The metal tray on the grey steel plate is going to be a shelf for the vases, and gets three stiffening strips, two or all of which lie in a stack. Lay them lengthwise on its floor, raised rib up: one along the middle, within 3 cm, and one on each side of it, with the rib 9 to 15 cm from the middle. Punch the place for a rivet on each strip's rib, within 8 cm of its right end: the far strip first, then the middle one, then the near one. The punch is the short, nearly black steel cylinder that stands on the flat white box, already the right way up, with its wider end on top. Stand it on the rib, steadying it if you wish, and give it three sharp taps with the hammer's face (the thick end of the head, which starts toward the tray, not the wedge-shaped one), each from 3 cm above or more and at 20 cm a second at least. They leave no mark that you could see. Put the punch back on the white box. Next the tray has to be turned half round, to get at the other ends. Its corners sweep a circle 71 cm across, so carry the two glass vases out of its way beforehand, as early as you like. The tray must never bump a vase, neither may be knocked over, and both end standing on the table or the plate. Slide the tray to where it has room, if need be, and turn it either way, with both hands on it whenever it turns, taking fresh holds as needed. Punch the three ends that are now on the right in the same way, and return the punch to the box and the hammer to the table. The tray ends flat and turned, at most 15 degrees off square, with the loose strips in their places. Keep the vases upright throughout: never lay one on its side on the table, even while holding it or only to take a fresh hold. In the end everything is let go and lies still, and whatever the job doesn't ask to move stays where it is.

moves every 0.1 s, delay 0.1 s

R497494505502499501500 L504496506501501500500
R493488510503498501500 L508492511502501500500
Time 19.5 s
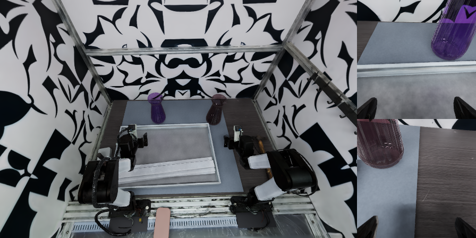C553 R585709371497549587600495506091 L438701370503541591600497498091

R482476511508493503500 L520482513507505500500
R472463511513489505500 L531472515512509501500
R463453509516486507500 L537463518515511500500
R458441510520485508500 L540456522518511500500
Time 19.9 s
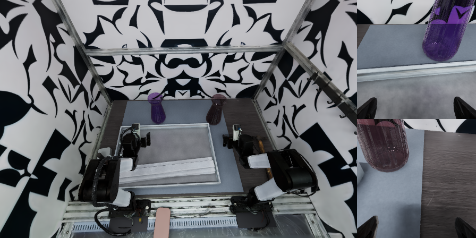C553 R581706373492547588599496511091 L445700372508539592600498492091

R462435528520489507500 L536451540517508500500
R467433545519493507500 L532449554515505500500
R475437553516497506500 L524453558512501500500
R481453548511499505500 L518461551509499500500
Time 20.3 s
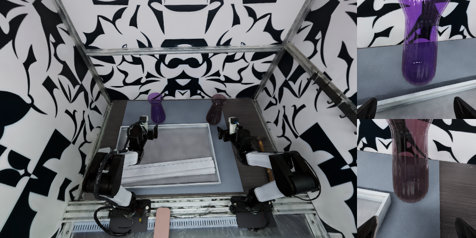C553 R571692379481532593598498521091 L456690381517529594598499483091

R486473531506499503500 L512477533504499500500
R490484521503499502500 L508488522
R493491510 L504494511
R495493506 L503495507
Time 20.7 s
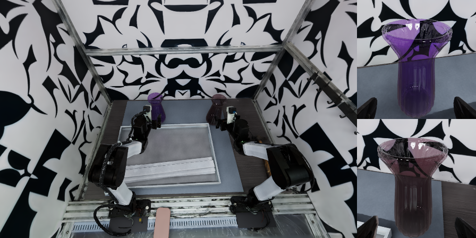C553 R567680392479523595598499522091 L461681394517522596599500483091

R496493504 L503495505
R496493504 L503493505
R496493504 L503492505
R497493503 L503492505
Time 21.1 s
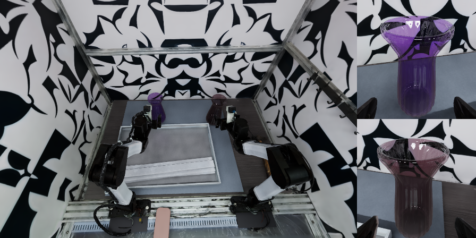C553 R566680392479523595597499522091 L461682394516524596599500483091

R499496502 L502493504
R500498501 L501496503
L501498501
hold
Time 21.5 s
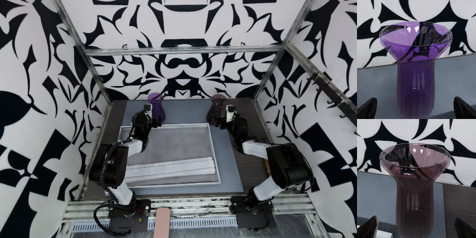C553 R566679393478522595597500522091 L461680395516522596599500483091

hold
hold
L499498500
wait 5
R498499506 L501498506
R496499511 L502497512
R492499525 L504497526
R489499534 L506501536
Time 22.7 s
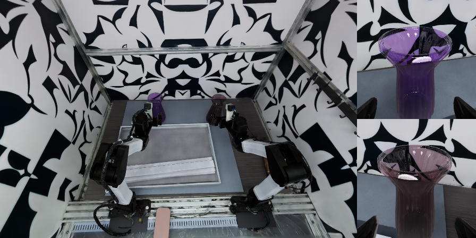C553 R565679396478521595597500522091 L462678398517520596599500483091

R488500537 L507506539
R489503534 L506510536497500501500
R493506523 L504511525496500501500
R495508515497500500500 L503511516496500501500
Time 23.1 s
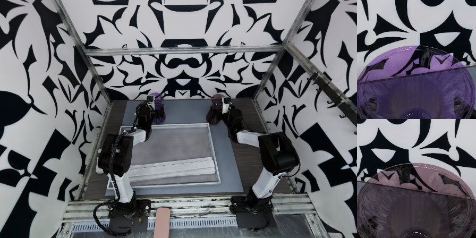C553 R561677409478518596597500523091 L464677411517519597599500483091

R498509505497500500500 L501510507496500501500
R499508501497500500500 L500509503497500501500
R499506499497500499500 L500510500497500501500
R499505499 L500509500
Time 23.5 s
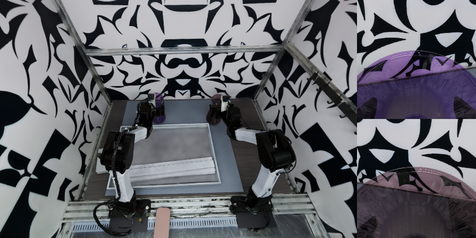C553 R561677411478519596597500523091 L465677414516519597599500483091

R499505499 L500509500
R499505499 L500509500
R499504499 L500508500
R499502499 L500505500
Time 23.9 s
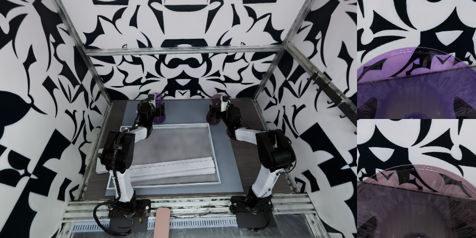C553 R561678411478521595597500523091 L465679414516521596599500483091

hold
hold
hold
hold
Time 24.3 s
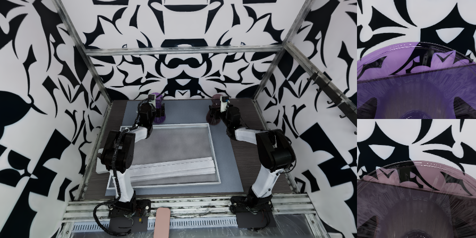C553 R560679411477522595597500523091 L465680414516522596599500483091

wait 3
R500499500501500500460 L500499500500500500460
R500499500501500500460 L500499500500500500460
R500499500501500501474 L500499500500500500473
R500499500501500501476 L500499500500500500477
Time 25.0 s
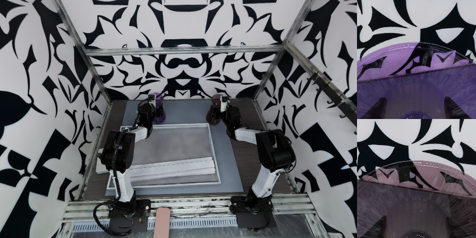C553 R560679411478522595597500523069 L465680414516522596599501483068

R500499500501500500476 L500499500500500500477
R500499500501500500476 L500499500500500500477
R502493501 L498494501
R504487502 L496489502
R511474507500502500490 L490476505500499500490
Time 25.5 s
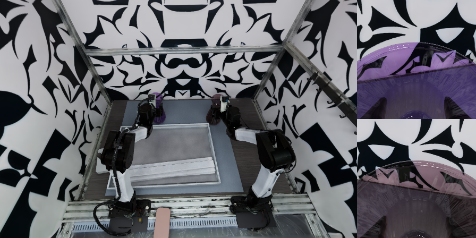C553 R560679411478522595597500523069 L465680414516523596599501483068

R518461511501503501490 L485463507501498500490
R531458518502506501490 L470459514503494500490
R545456523504509501490 L457456520505491500490
R553455528507510501490 L449455525508490499490
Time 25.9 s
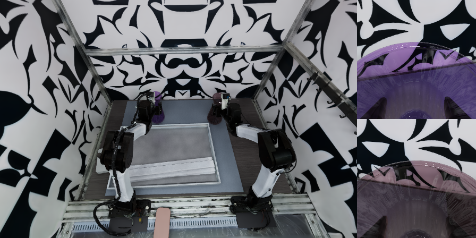C553 R565679414481529594598501520069 L461679417514530594599500485068

R552455531509509501490 L448454530511491499490
R548457534511507501490 L450455532513492499490
R545461535511506501490 L453456532514494500490
R544462534512505500490 L455455532515495500490
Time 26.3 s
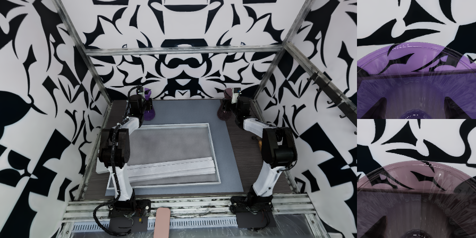C553 R581677422492531595600501508069 L445679424504534594600500496068

R544460534512504500490 L456456532514496501490
R544458534513504500490 L456458532514496501490
R545456535514504499490 L456460532514496501490
R545456535514504499490 L457464530514495501490
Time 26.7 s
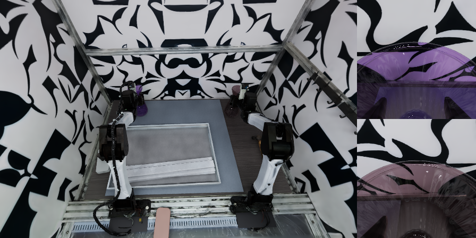C553 R599679432502533594600501498069 L428679434495533594600500505068

R545458535514504499490 L458468528513494502490
R544461533513505498490 L468475522512494502490
R544464532513506498490 L476482516511493502490
R535472525512507498490 L486487509510495502490
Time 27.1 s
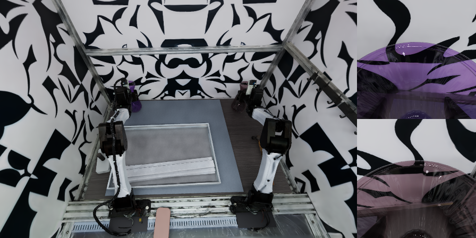C553 R614679443509531595600501490069 L416679442489530595599500512068

R528477519511508498490 L491493506509497501490
R517483511510506498490 L492496504508498501490
R511488507509504498490 L493500502507498501490
R508491505508502498490 L494499501506498501490
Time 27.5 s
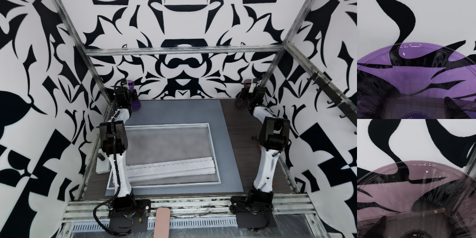C553 R620680448514528595599500485069 L415679444487526596599501514068

R507495503507502499490 L494499500505498500490
R506495502506501499490 L495499500504499500490
R506495501505501499490 L495499500504499500490
R505494501504501499490 L495499500504499500490
